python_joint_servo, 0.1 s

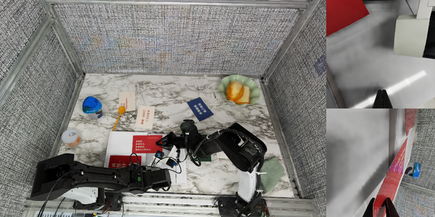R joints 41 114 42 40 -39 -111, 260 58 44, 9 90 -42, 4 42 91, 13. L joints -79 77 34 -28 -24 -51, 115 68 44, 45 -21 -87, -41 -91 1, 0. Camera -132 24 933, 56 2 -83, 4 -100 0
right.servo_j([0.714, 1.987, 0.737, 0.692, -0.675, -1.932])
right.gripper.move(0.013)
left.servo_j([-1.372, 1.344, 0.597, -0.496, -0.415, -0.897])
left.gripper.move(0.000)

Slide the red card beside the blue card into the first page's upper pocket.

right.servo_j([0.737, 1.997, 0.756, 0.685, -0.697, -1.937])
left.servo_j([-1.369, 1.350, 0.588, -0.520, -0.386, -0.895])
